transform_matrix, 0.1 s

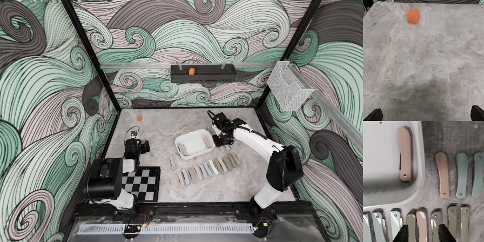R 333 -162 124, 25 1 -97, 27 -96 6, 32. L 379 332 63, 85 9 -52, 11 -99 2, 93. Camera -125 58 876, 64 0 -76, -1 -100 -1
right matrix: 0.930 0.267 0.252 0.333 0.274 -0.962 0.008 -0.162 0.245 0.062 -0.968 0.124; gripper: 0.032
left matrix: 0.514 0.114 0.850 0.379 0.072 -0.993 0.090 0.332 0.855 0.015 -0.518 0.063; gripper: 0.093

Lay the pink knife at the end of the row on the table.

right matrix: 0.945 0.191 0.264 0.348 0.217 -0.973 -0.072 -0.132 0.244 0.126 -0.962 0.125; gripper: 0.033
left matrix: 0.514 0.114 0.850 0.379 0.071 -0.993 0.090 0.332 0.855 0.014 -0.518 0.063
